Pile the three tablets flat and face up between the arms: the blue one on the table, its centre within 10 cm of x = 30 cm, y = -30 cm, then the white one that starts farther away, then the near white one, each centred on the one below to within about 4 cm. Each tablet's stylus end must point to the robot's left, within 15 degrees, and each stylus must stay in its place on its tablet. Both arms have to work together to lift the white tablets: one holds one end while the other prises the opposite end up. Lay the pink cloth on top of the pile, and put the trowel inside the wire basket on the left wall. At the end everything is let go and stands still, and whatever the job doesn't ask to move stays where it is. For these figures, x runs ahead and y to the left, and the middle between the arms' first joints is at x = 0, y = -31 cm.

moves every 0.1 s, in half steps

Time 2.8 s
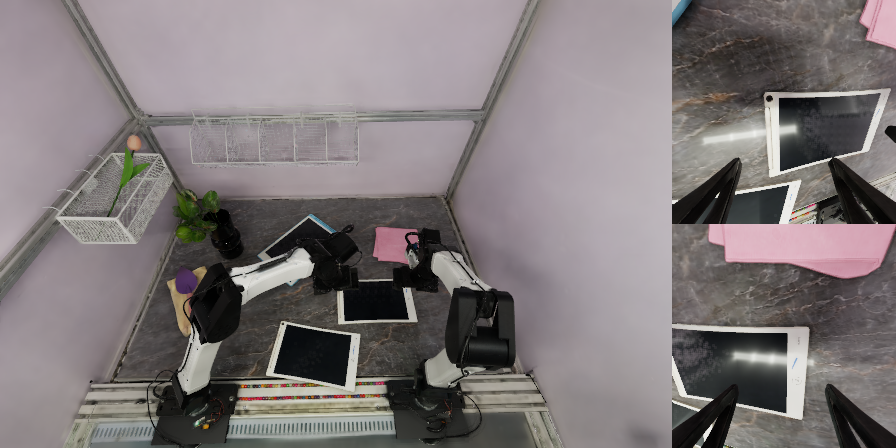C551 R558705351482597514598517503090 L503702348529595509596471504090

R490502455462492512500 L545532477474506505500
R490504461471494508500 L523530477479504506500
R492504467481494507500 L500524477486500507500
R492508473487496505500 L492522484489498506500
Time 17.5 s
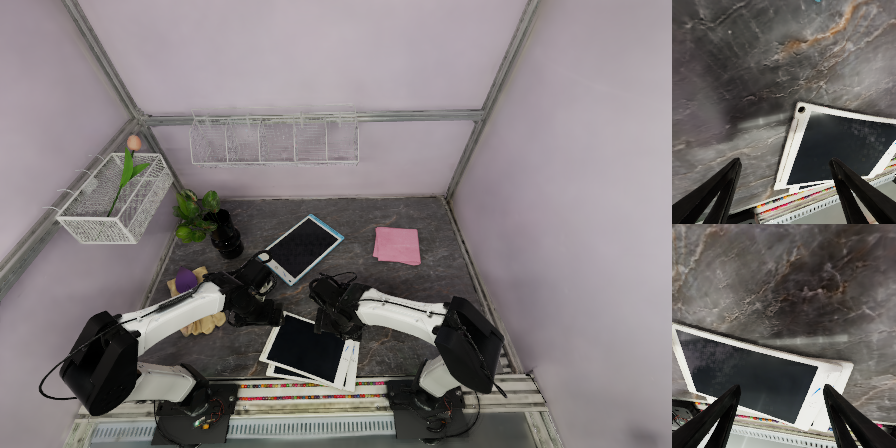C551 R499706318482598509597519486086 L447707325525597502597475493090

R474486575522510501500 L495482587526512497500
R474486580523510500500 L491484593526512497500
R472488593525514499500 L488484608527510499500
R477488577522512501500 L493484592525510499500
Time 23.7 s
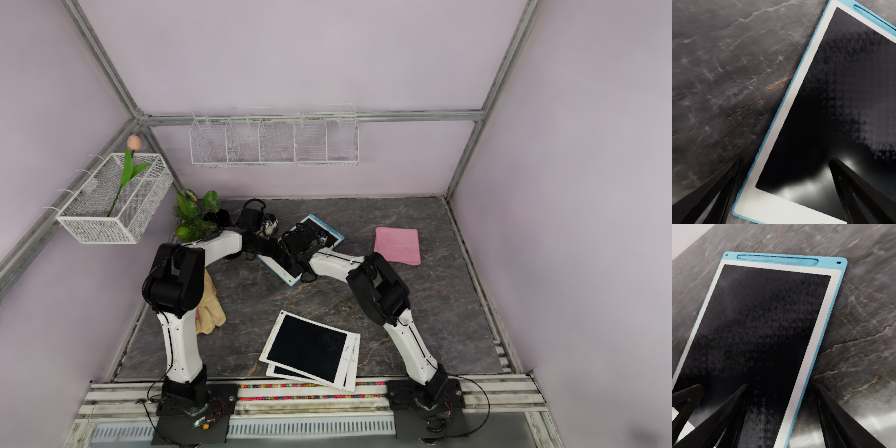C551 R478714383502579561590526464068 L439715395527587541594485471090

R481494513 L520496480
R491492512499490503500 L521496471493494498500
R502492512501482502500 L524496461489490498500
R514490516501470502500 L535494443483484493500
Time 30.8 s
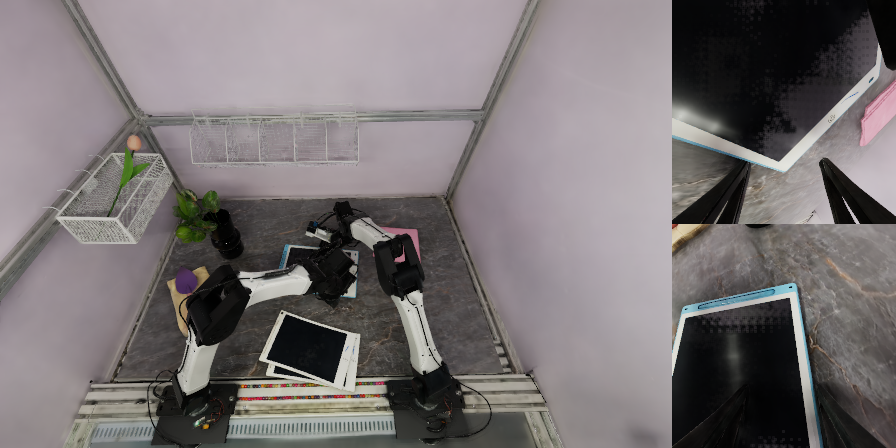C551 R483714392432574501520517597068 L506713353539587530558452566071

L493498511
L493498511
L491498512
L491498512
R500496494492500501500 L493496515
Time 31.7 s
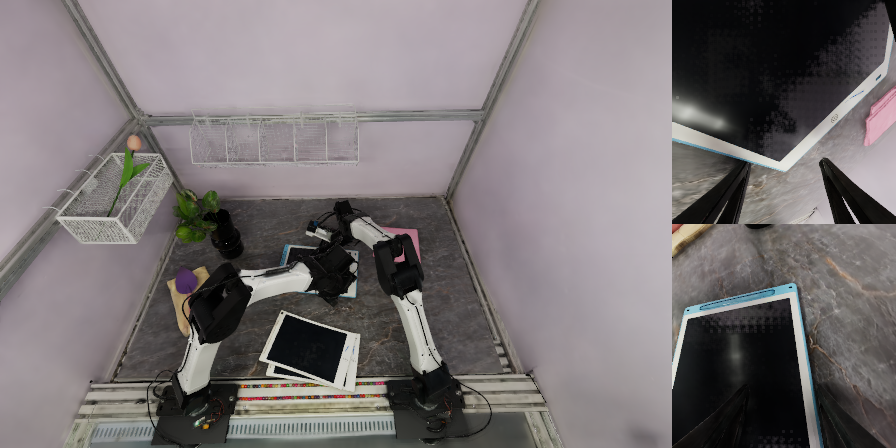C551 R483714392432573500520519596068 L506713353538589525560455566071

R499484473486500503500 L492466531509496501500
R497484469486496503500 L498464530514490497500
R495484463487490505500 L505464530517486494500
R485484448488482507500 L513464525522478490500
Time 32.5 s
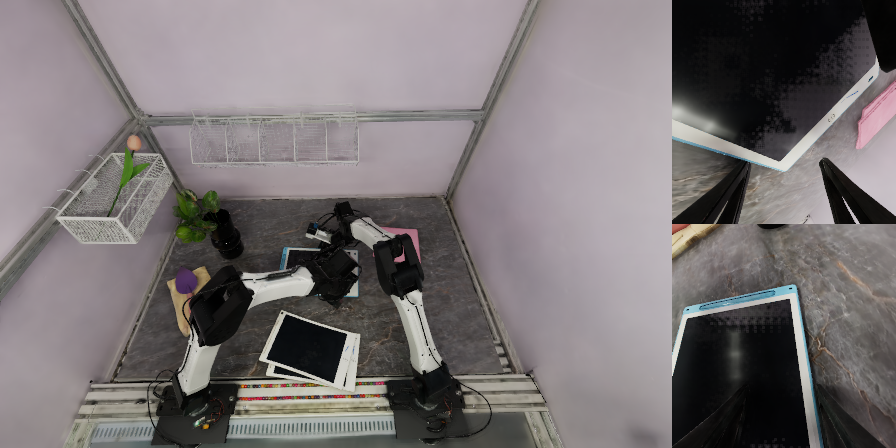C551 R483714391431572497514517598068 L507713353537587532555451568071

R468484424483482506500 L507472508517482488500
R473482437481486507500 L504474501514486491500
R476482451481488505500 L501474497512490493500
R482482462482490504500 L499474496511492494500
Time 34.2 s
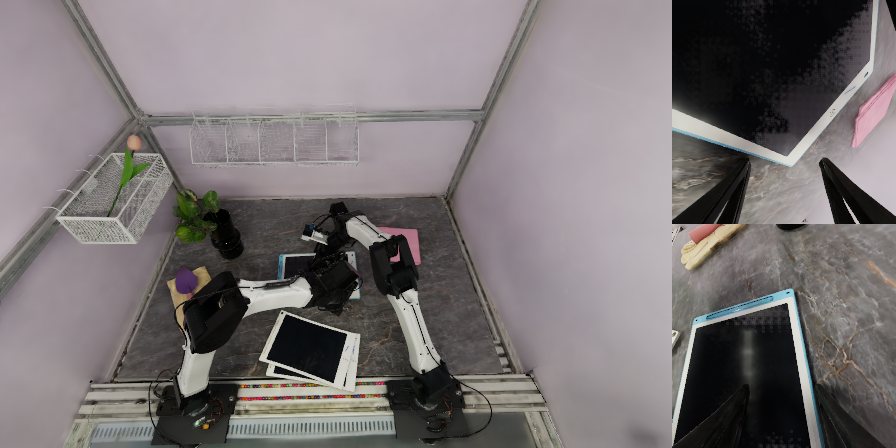C551 R479714386430570486507526596068 L507712348536585539549447569071

R490488502 L510476509506498494500
R496488506 L510476511506498494500
R497488510 L510480511506500494500
R500488511 L510484509504500494500
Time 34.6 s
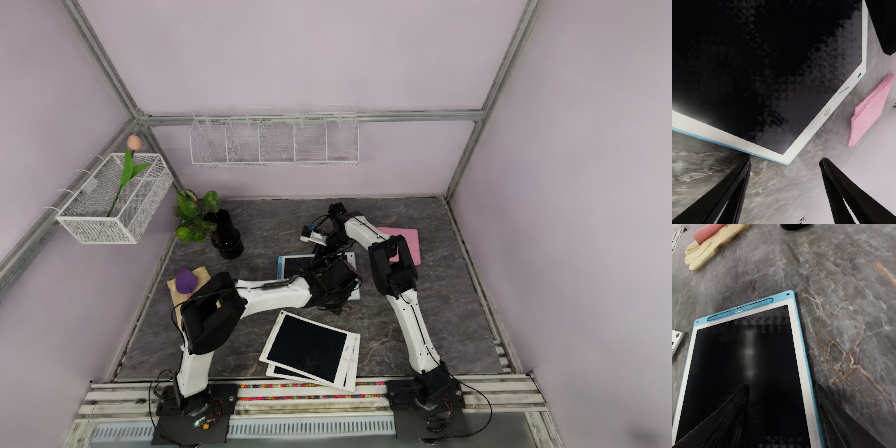C551 R479713385430570485506527596068 L507711349537584540548446569071

R500488511 L510488509504500494500
R500490511 L509490507
R500490511 L506494506
R502492510 L504496505
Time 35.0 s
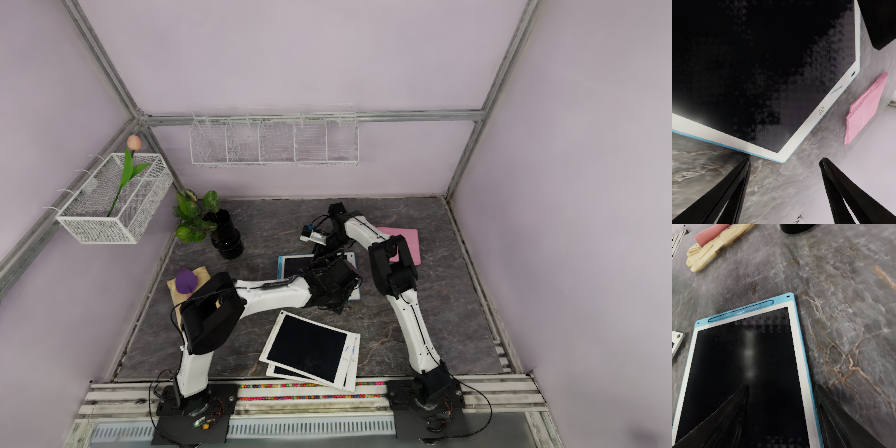C551 R478713385430569485505526596068 L508710349538583541547444568071

R501492508 L503496503
R502492506
R501494504
R501494502
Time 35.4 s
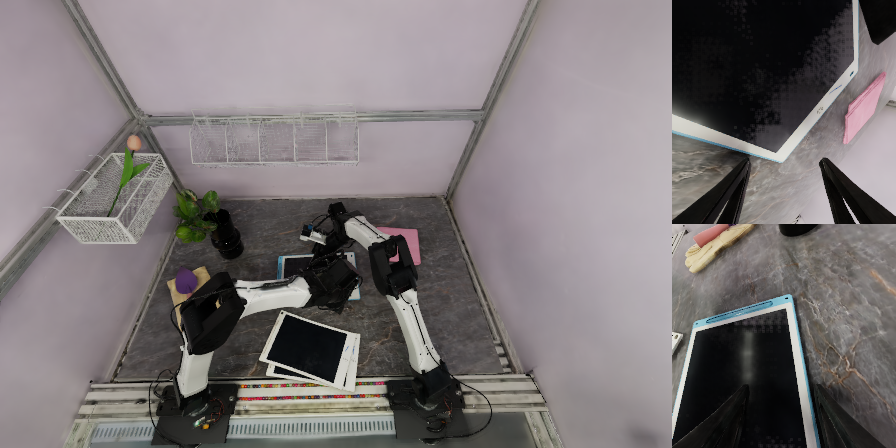C551 R478713386429569486505525597068 L508709349539582542546444568071

R501494502
R503494501
R503494501
R500494500
R500494500
R500494500
R503496501
R502494499
R502496499
R500496500
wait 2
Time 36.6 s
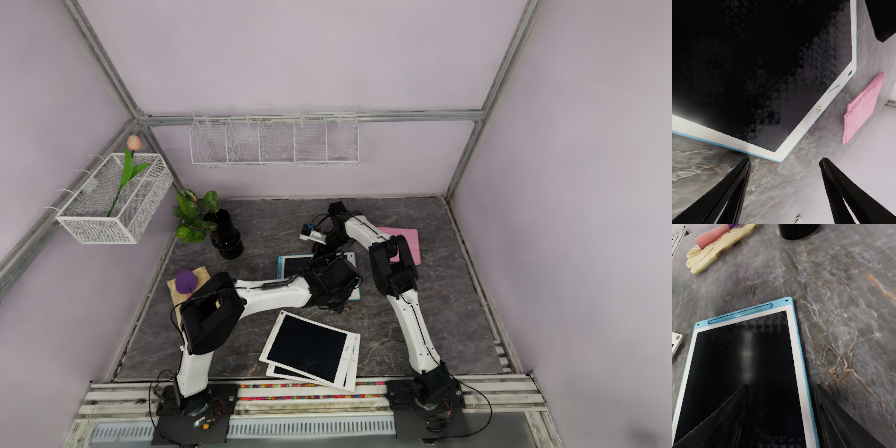C551 R478712386429569486505525597068 L508709350539582542546443568071

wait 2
R503482503 L494486496
R505462507 L491470493
R507432512 L481458488499504503500
R511412517 L474454482499506503500
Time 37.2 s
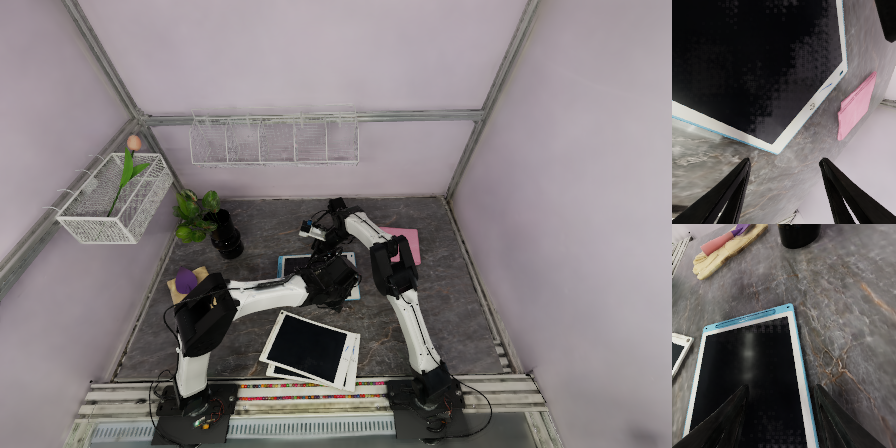C551 R478706387429569486505524597068 L507704349539582542546443568071

R514422514 L474466482499508504500
R539444503492510495500 L467490474497518510500
R559464493481520490500 L458514466495526515500
R581482488476532485507 L449532459492534518500
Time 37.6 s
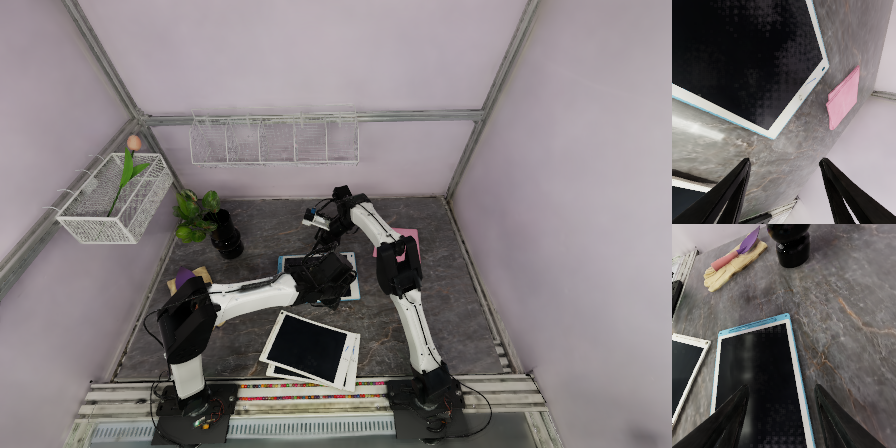C551 R483696389429570489510526596069 L504697347542581542550441563071

R593488492477540485507 L443536459492536518500
R570496494483534487500 L456532467492530513500
R565498504487534488500 L460528466493530511500
R569504507487538488500 L461528463493532511500
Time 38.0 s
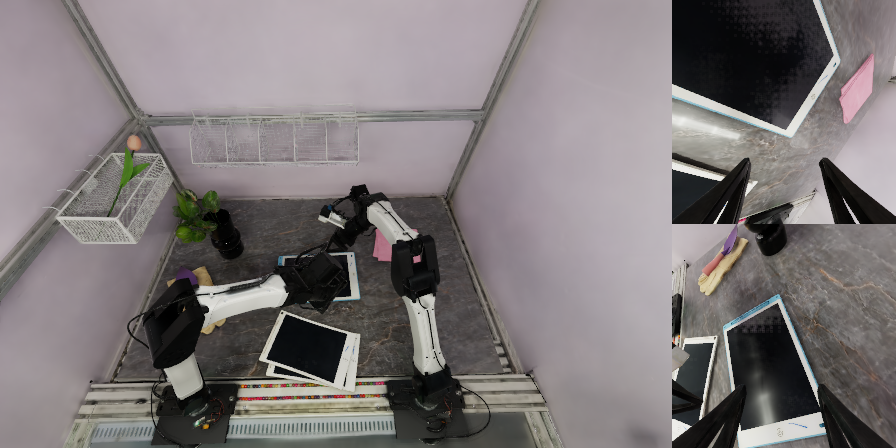C551 R496693386432573494529534590074 L498699343543583535561445557071

R555510504488530490500 L465528468493528511500
R563504505488534490508 L463526469493530511500
R574500509488538490508 L460526466493532511500
R562504505488532490505 L462528465491526512500
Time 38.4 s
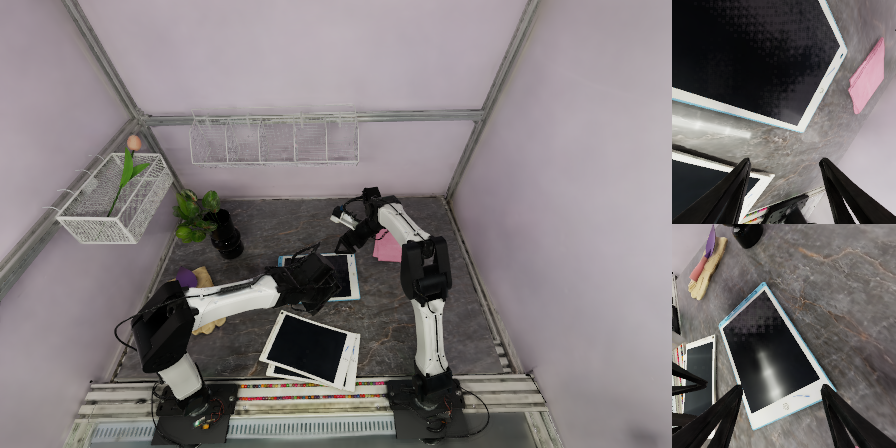C551 R506693385436576499545539581082 L493699341544585530569447549071

R568502505488534490505 L459528464491528512505
R572502504487536488500 L459528462492532513505
R559506500488530490500 L462530465491528512500
R557504492487534488500 L457530463491530512500
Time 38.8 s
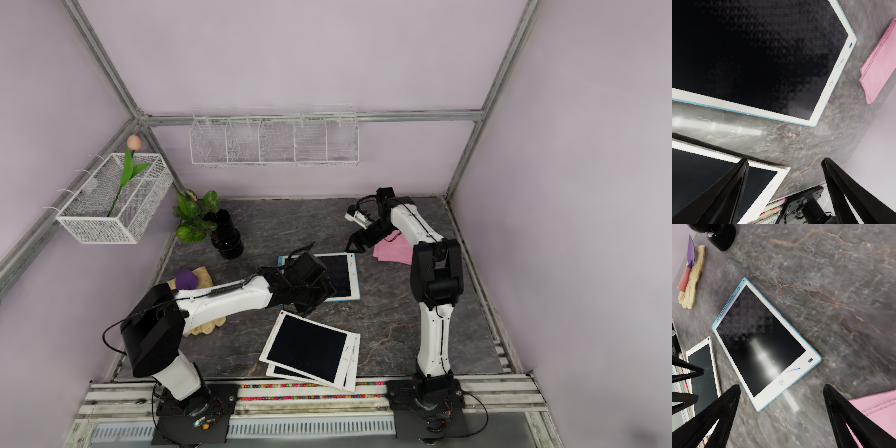C551 R516693384439579504557541571086 L489699338544586526575449543075

R557506481483540487500 L455530459491532512500
R536510453480542486500 L448530457492534513500
R516506439484544485500 L450528456492534513500
R500506442489538487500 L459526462491532512500
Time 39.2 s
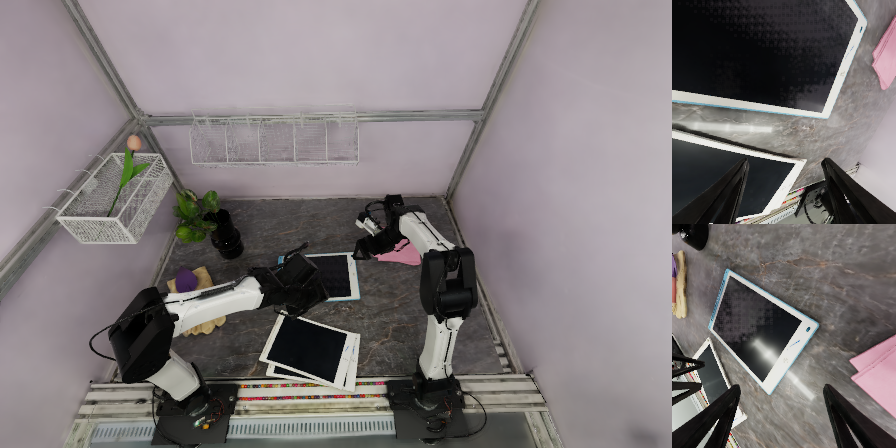C551 R523693374446584506574543552086 L483700335543588520582453531075

R487504445491536488500 L460528461491530512505
R476508447491536488500 L460530461491530512505
R477514442490536489500 L458530460490528512500
R478512438487538488500 L458528460489528510500
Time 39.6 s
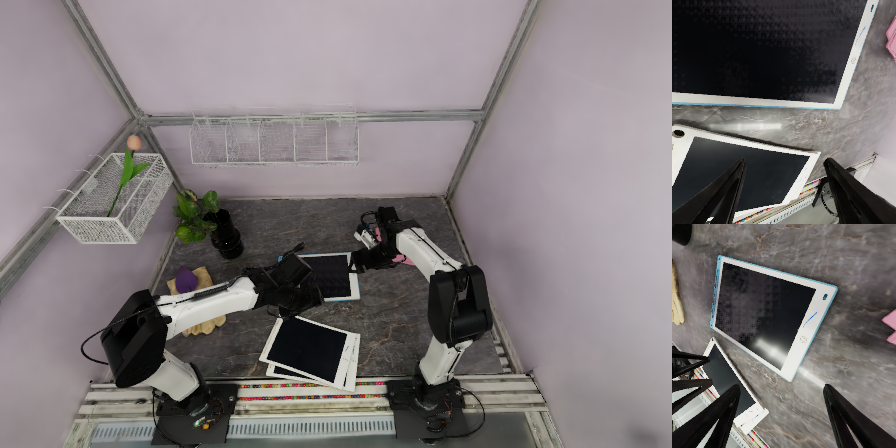C551 R519693361452588508582541539086 L479701333542590515587456522080

R478510438489540487500 L458526460491528510500
R480510439489540487500 L457528458491528510500
R479512437489540487500 L457526458489530510500
R481512437489542487500 L457526458489530510500
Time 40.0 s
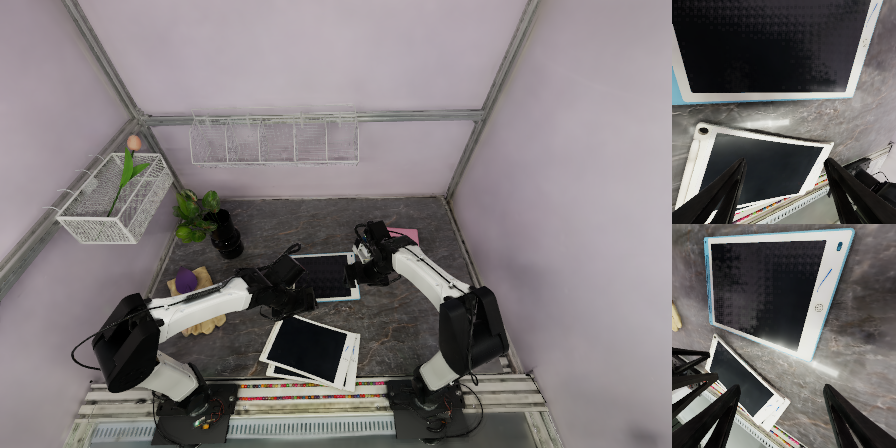C551 R516693349458590509589539525086 L474701330540591511590459513080

R481512437489542487500 L457526458489530510500
R481512435489544487500 L456528456489530510505
R481512437489544487500 L458526456489528510505
R483514436487544488500 L459526457489528510500
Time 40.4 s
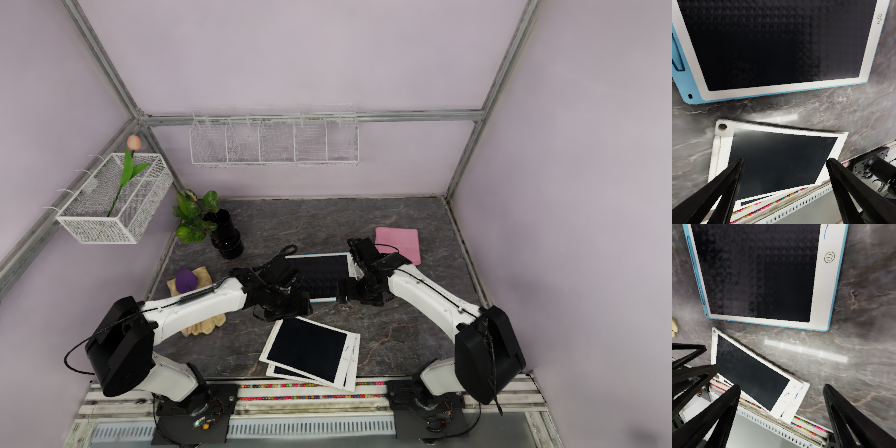C551 R512693335464593509593535509086 L469702328538592506592462503084

R482514434486544486500 L458526456489528510500
R486516431486546484500 L456526456489528510500
R487516430486546484500 L456526456489528510500
R491522429488544483500 L456524456489528510500
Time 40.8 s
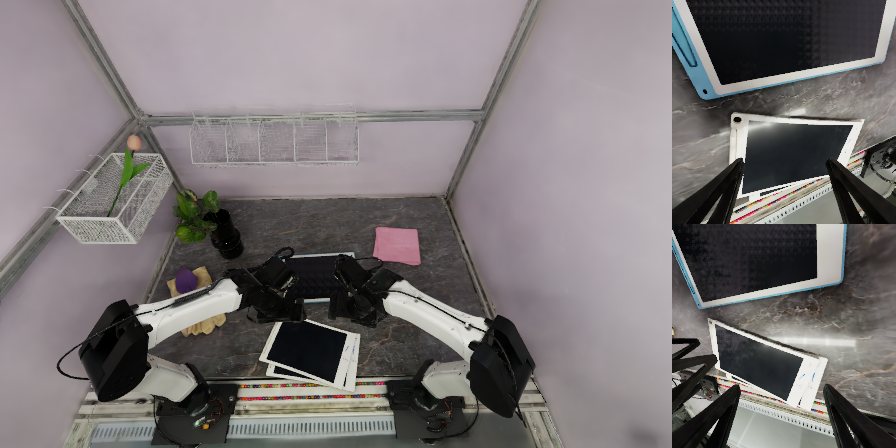C551 R506693320470595508595530490086 L464702324534594501594466491084

R491528429488544485500 L456524456488528509500
R492532431490540484500 L456524456488528509500
R493544439493532488500 L458524456486528509505
R494552447498526490500 L461524457486528509505
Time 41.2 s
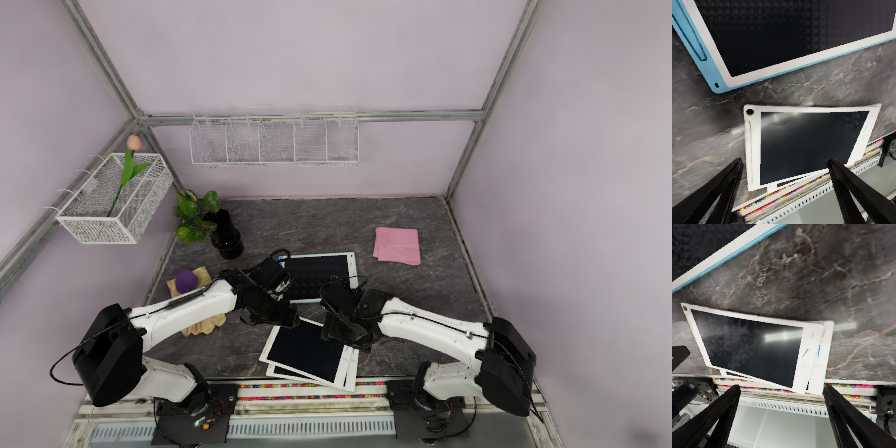C551 R504698306477597504595523477086 L459703322531595498593469480088

R492554454502520495500 L463522458486524509500
R487544469506516498500 L466522459488522507500
R484528491509514501500 L474524463488516507500
R486520509509512501500 L480528469487510505500
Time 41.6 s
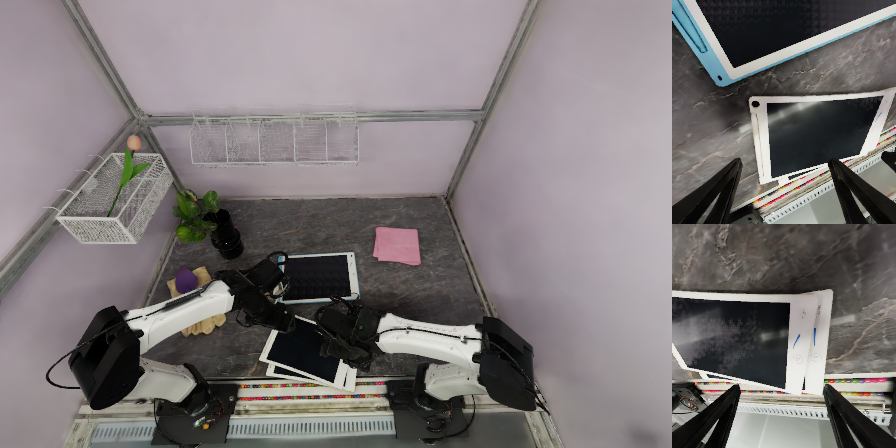C551 R504704298480598503594521473086 L456703320528596495592471473089

R491522516509510501500 L486532473489506504500
R495526515508506499500 L487538475488504502500
R497532514508504497500 L490544478488504502500
R497534514508504497500 L493546481490504502500
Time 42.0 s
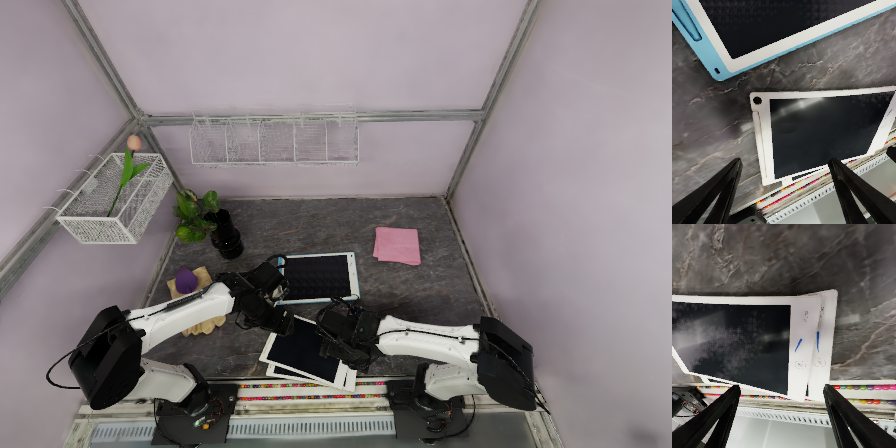C551 R503706299478597505593523471086 L455706319527596494592472472089

R497530514507504495500 L494540483490502502500
R496528512507502495500 L494542483490502502500
R496528512507502495500 L494542483488502502500
R498528511507502495500 L494542483488502502500
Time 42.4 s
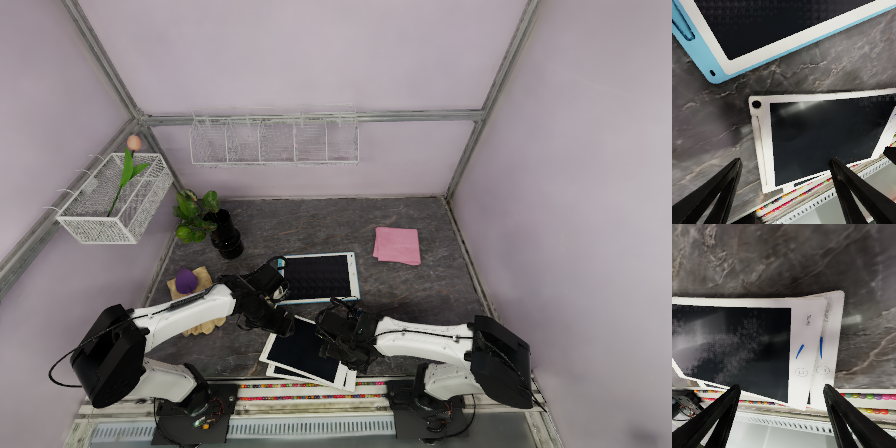C551 R503709299477597505593523471086 L456708319528596494592472472089

R500530511507502495500 L493544481488502502500
R500530511507502495500 L493542481488502502500
R498530511507502495500 L493544479488502502500
R500524511507502495500 L493538481488502502500
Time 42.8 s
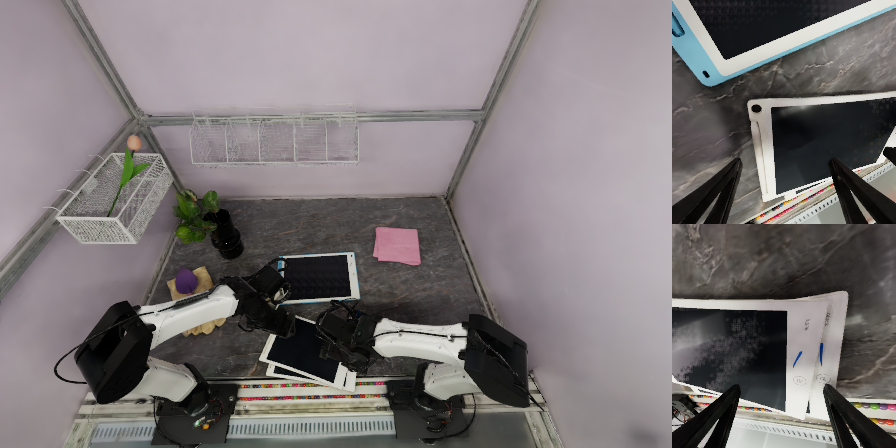C551 R503712299478597505593523471086 L456711319528596494592472472089

R498518511507502495500 L491532480488502502500
R500514511507502495500 L491528480488502502500
R500514511505502496500 L491528480488502502500
R502514510504502494500 L490526478488502502500
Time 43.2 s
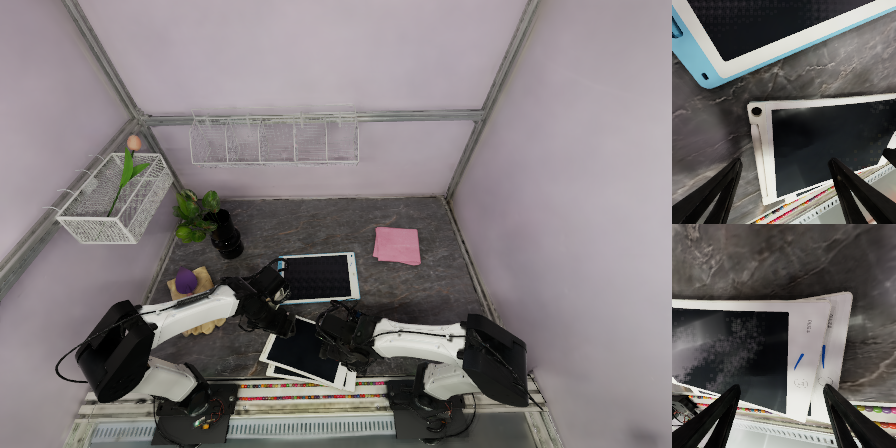C551 R503712299477597505593524471086 L456712319528596494592472472089

R502514510504502494500 L490528478488502502500
R502514510504502494500 L493522479488502502500
R502512510504502494500 L497512486494502500500
R503512509505502496500 L500504494
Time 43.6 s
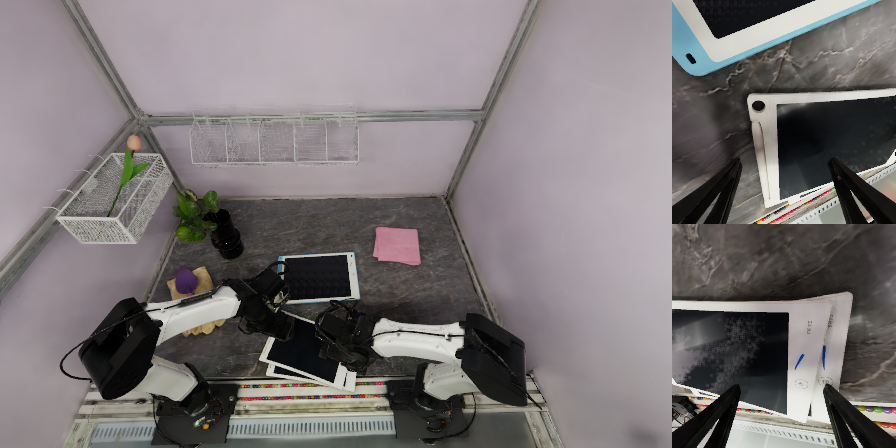C551 R503712299478597505593523470086 L454714318527596491592472472089

R503512509505502496500 L500504494
R503512508505502496500 L500504494
R503512508505502496500 L500504494
R503512509505502496500 L500504494
R503512509505502496500 L500506494
R503512508505500496500 L500506494
R503512508505500496500 L500504494
R503512509505500496500 L500504494
R503512509505502496500 L500504494
R498508513505500496500 L505500485
R493502517505500496500 L509494478
R488502519505500496500 L517494477
R482502519505500496500 L523494477
R475500518 L527494480
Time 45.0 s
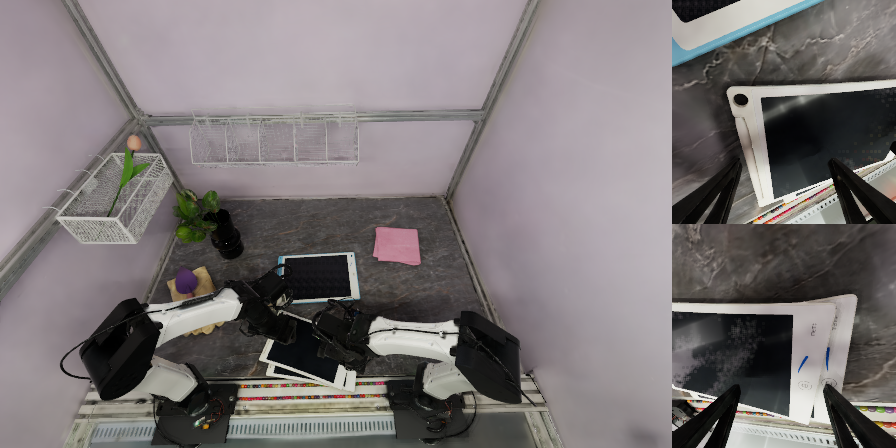C551 R502712300480598505593521470086 L457714315527596489591471470089

R469500520 L528494488
R471500519 L523494494500494500500
R475498518 L521494499500492500500
R475496518506500506500 L521492499
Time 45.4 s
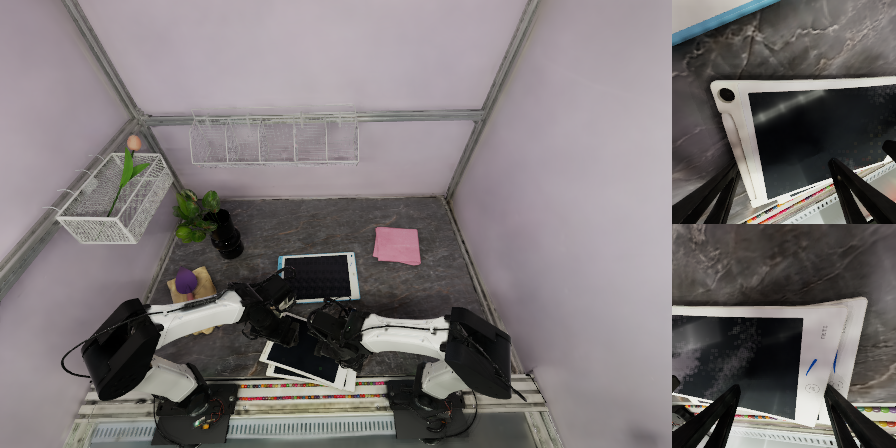C551 R500712301482598505594518470086 L458714314526596490592473471089

R475496518506500506500 L521492499
R476496517507500508500 L519490500
R476494517507500508500 L518490498
R475494518507500508500 L520490497
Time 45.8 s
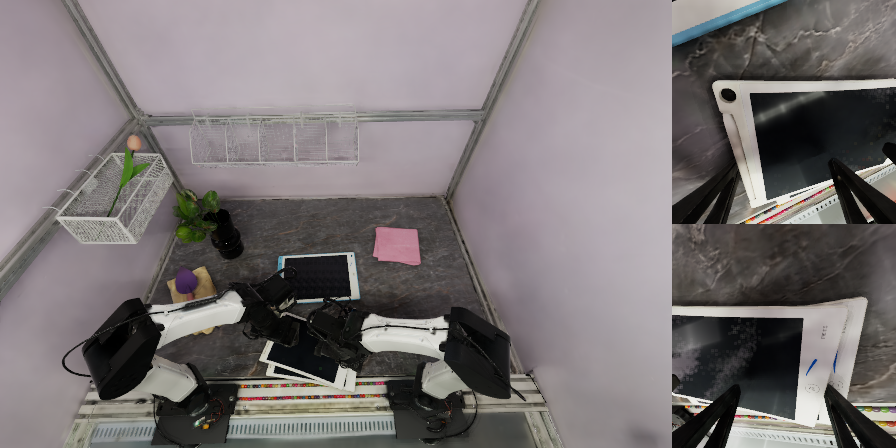C551 R500712301483598505594518470086 L458714314525596490592473472089

R475494518507500508500 L522490496
R475494518507500508500 L520484497
R474492516508500510500 L521476499498500494500
R474492516509500514500 L521468499499502492500
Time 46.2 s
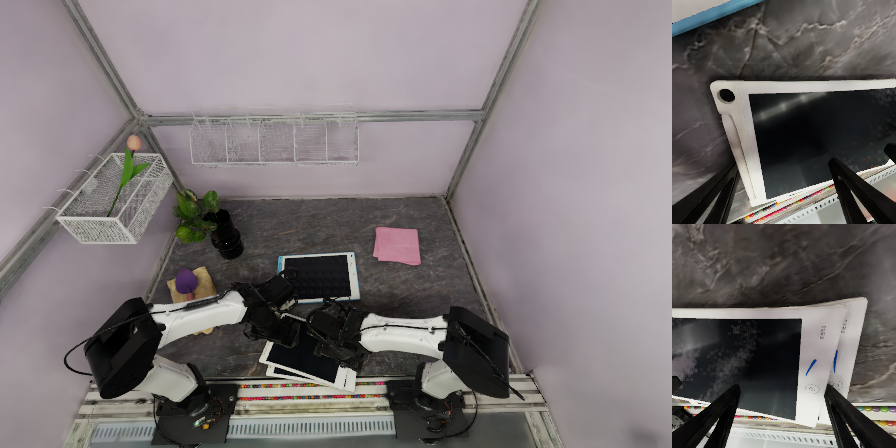C551 R500713301483599504594517470087 L458714313522597489593476474089

R475490518510500516500 L522460503501502491500
R475482518509500514500 L523458504502502489500
R474472516509500514500 L523454504502502489500
R474466516509500512500 L523456504504500488500
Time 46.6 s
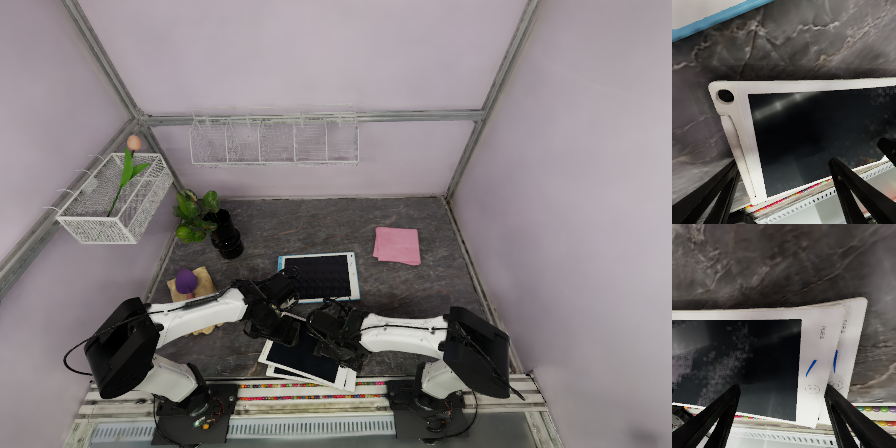C551 R500713301483598505594517470087 L458711313521597488594476474089

R474460516509500512500 L523458504504500488500
R473454514507500512500 L521462505504500488500
R472456512505500513500 L521466505504502488500
R474454511505500513500 L519468506504502488500
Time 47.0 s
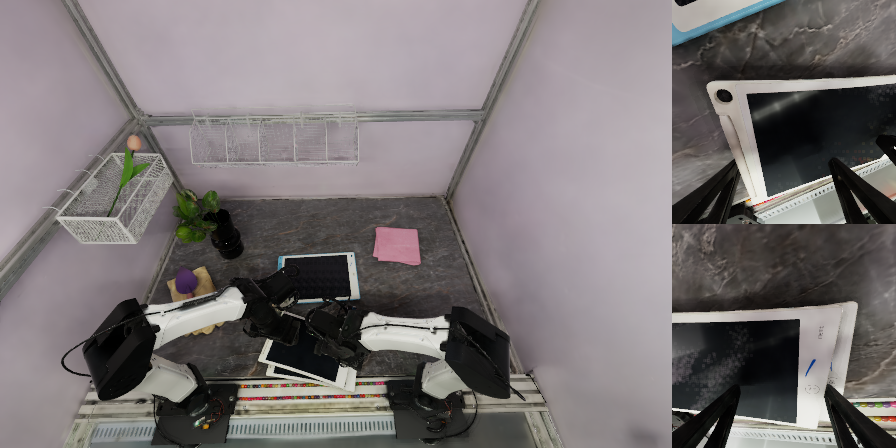C551 R501711301485599506594516470087 L458710313521597487594477474089

R476452509505498513500 L517468507505502485500
R477450508504498511500 L516468509505502485500
R477456508504498511500 L518468508505502485500
R477464508504500511500 L518472508505502485500
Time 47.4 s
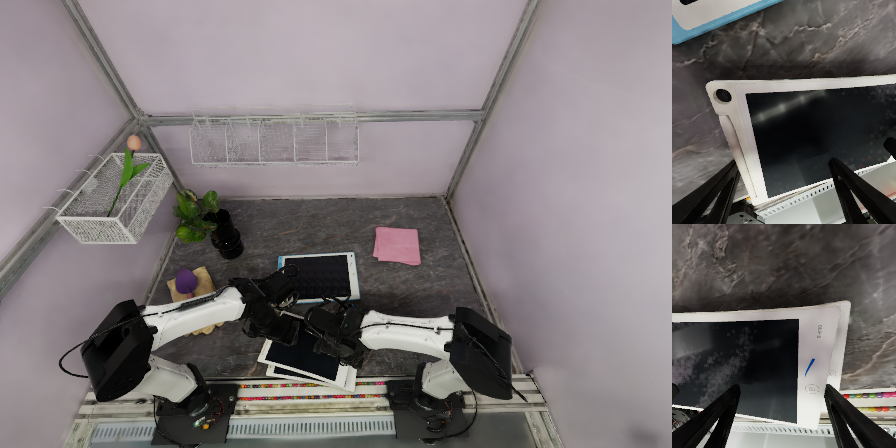C551 R501708302485599506594516470087 L458709312521597487594477474089

R477468508505500513500 L519472510505502485500
R477470508505500513500 L519472510505502485500
R477470508505500513500 L519472510506502487500
R476470509505498513500 L518476508506502487500
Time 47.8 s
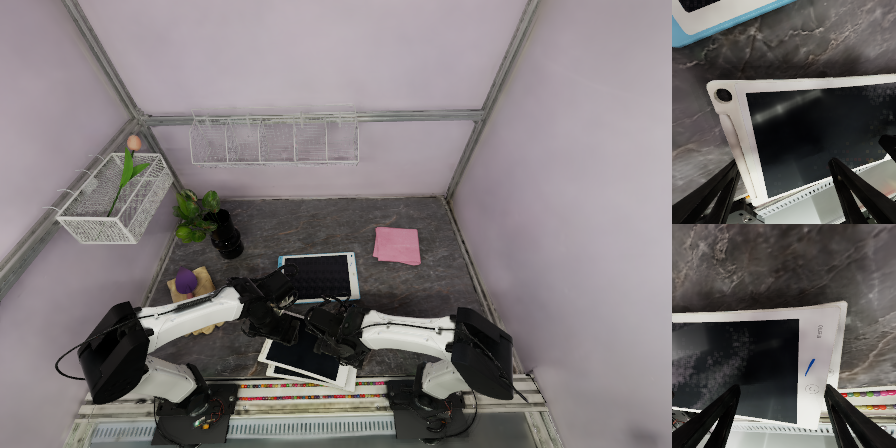C551 R501708302486599506594515470087 L458708312522597488593475474089

R476472509505498513500 L515484507503502490500
R476480509504498511500 L512492504502502493500
R477486506504500511500 L513496502
R477490506503500509500 L513498500
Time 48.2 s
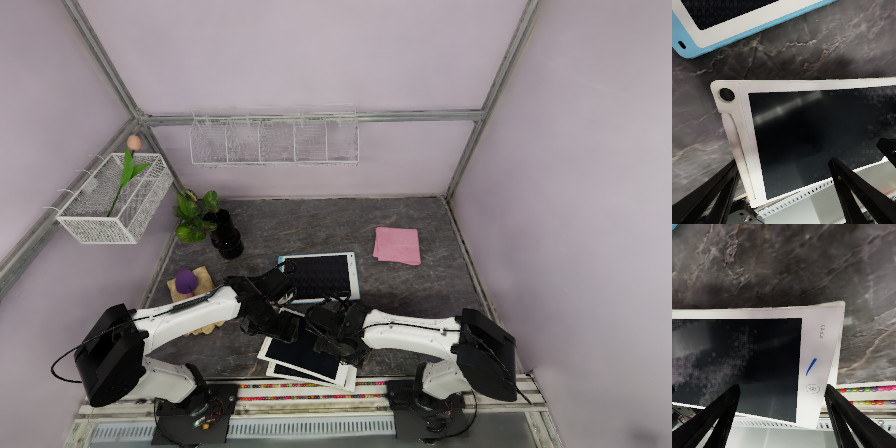C551 R501706302485599506594517470087 L458706314524597490593474474089

R477490506503500509500 L513498500
R477492508503500509500 L513498500
R479492507503500509500 L513498500
R479492507503500509500 L513498500
R479492507503500509500 L513498500
R479492507503500509500 L513498500
R479492507503500509500 L513498500
R479492507503500509500 L511498500
R479492507503500509500 L513498500
R477492532503496509500 L515498518499498496500
R477494555503492509500 L519500536499494496500
R478494580502488510500 L519502559501490496500
R478498593502484510500 L518506568500488494500
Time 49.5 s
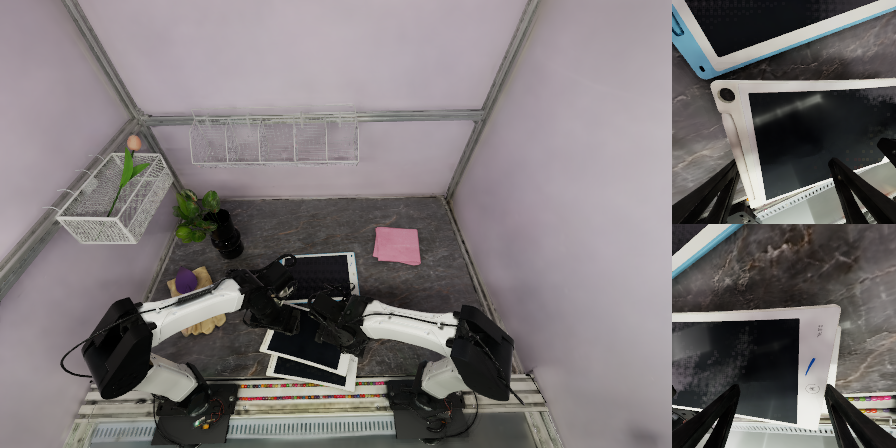C551 R502705308485599507594516471087 L459705318524597491594474477090

R474498582500480513500 L518506562500490494500
R474500575500476513500 L519506563500490494500
R475504573496474512500 L519506565500490494500
R473504565494474513500 L520508561500492494500
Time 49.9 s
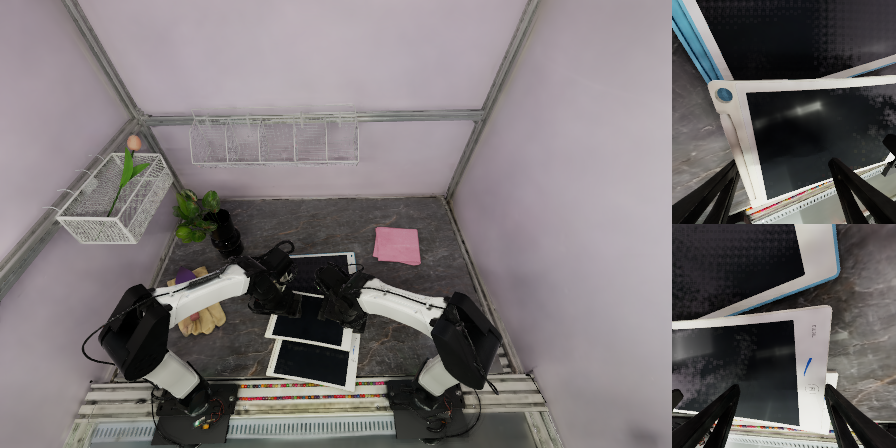C551 R503704323486599509596516475087 L459705329525597493595474484090

R473506565492474513500 L518508562498492494500
R473506561490472514500 L521508563499492496500
R471508549488474515500 L521508558499492496500
R470510547485474516500 L520510556499492496500
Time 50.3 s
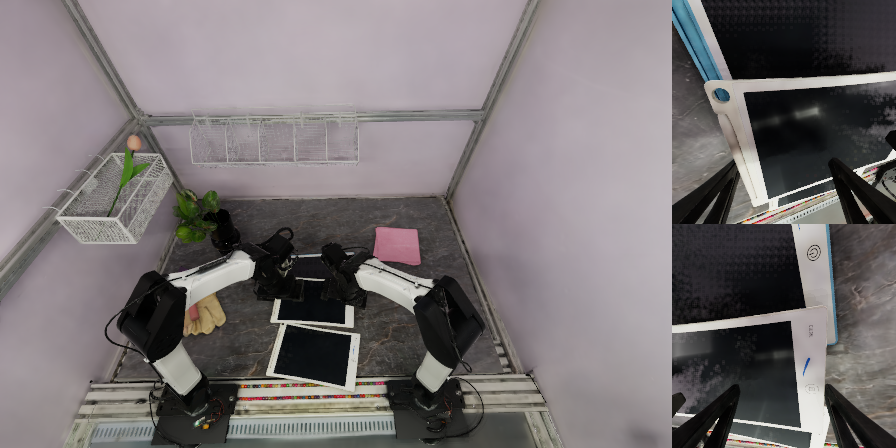C551 R504704340486598512597516482087 L460705341526596496596474491090

R469514543482472515500 L518514555497490497500
R468516535480474516500 L517514551497490497500
R469520532478472516500 L518518555497490497500
R468524524474470516500 L519518557497488497500
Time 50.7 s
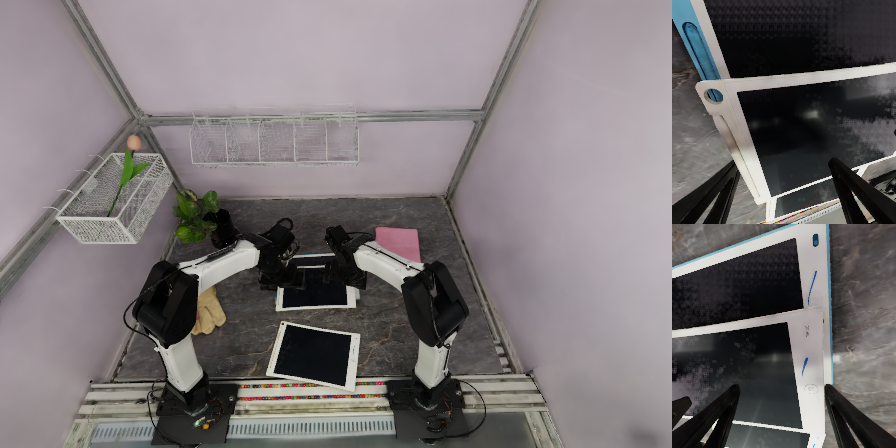C551 R505704355486598515598516489087 L461706351526596498596474496090

R469528515472472517500 L518518555495488498500
R469534503469474515500 L518522549495488498500
R470540487467474514500 L517526541495490498500
R467546463464478513500 L515530522495492498500
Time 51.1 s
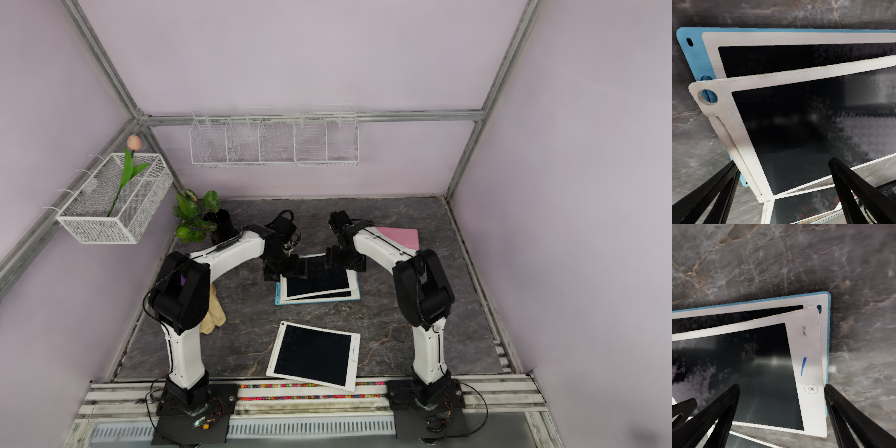C551 R505704369485597517599516497087 L461707360527596500596473501090

R468550441462482514500 L514532510495496498500
R471550421462486514500 L509528501
R476548422462488514500 L507526502
R480548420462490514500 L503524501
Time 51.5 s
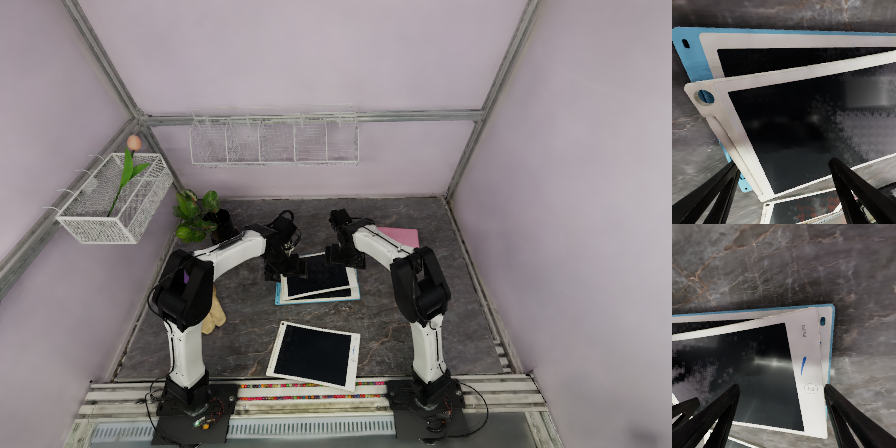C551 R505705372484597517599516500087 L461709361527596499596473503090

R485550418460490512500 L500526500
R495548417459490511500 L491526499
R505546415459490511500 L480526497
R513544412460492508500 L471522496
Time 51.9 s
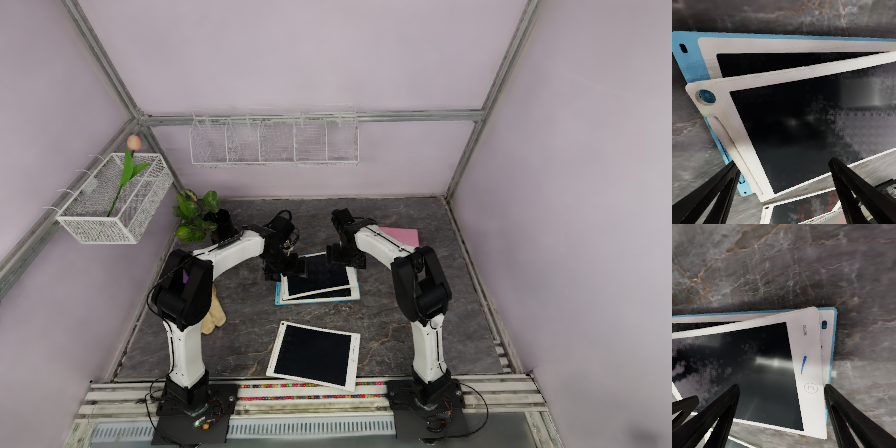C551 R505706373480597516598520502087 L461710362531595499595470504090

R521540412460492506500 L464518494
R522522415463494503500 L461504491498500507500
R524504419464494500500 L460492489500498511500
R522486420465496498500 L461476486498498513500
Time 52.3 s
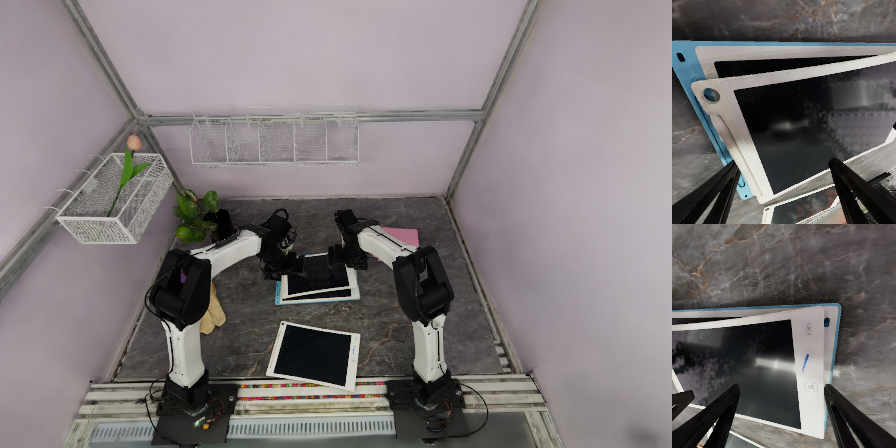C551 R506706372476596514597524503087 L461709363535594499594465502090

R522474420465496498500 L460462485497498516500
R521484422466496495500 L460470485495496517500
R523500422466496495500 L461484486498496518500
R521516418464496494500 L460498485496496518500
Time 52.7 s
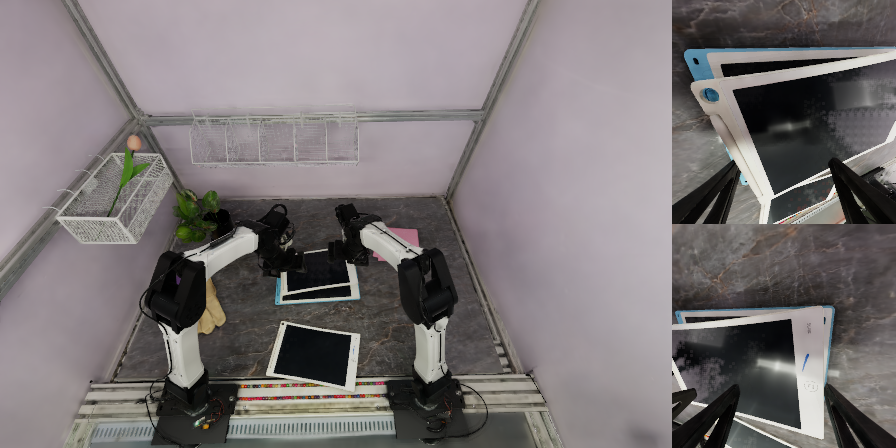C551 R506700372475596515597525504087 L461704363536593500593464501090

R521524418462496495500 L460506485496496518500
R520526420464498494500 L458508485496496518500
R521524422464498494500 L459508487496496518500
R520524427466498493500 L462508488496496518500
